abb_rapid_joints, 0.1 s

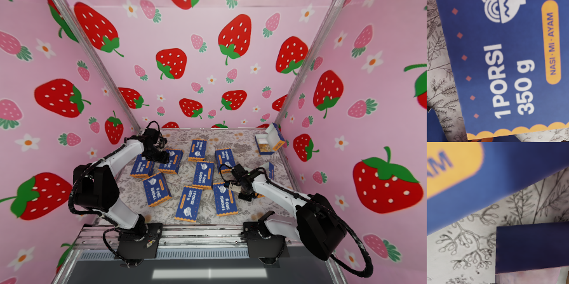R joints 32 73 37 -53 8 -40, 166 -231 50, 9 -11 -99, 94 -32 12, 2. L joints -7 98 76 -56 1 6, 351 259 118, 20 -5 -98, -23 -97 0, 73. Camera -73 -51 800, 64 -1 -77, -1 -100 0
T_ROB_R: MoveAbsJ [31.9,73.2,37.2,-53.0,8.5,-39.5], vmax, fine, tool0;
T_ROB_R: g_MoveTo 2.0;
T_ROB_L: MoveAbsJ [-7.3,98.4,75.8,-55.7,1.1,6.2], vmax, fine, tool0;
T_ROB_L: g_MoveTo 73.4;

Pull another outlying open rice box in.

T_ROB_R: MoveAbsJ [32.0,71.3,36.1,-53.9,9.5,-37.9], vmax, fine, tool0;
T_ROB_R: g_MoveTo 0.0;
T_ROB_L: g_MoveTo 74.0;
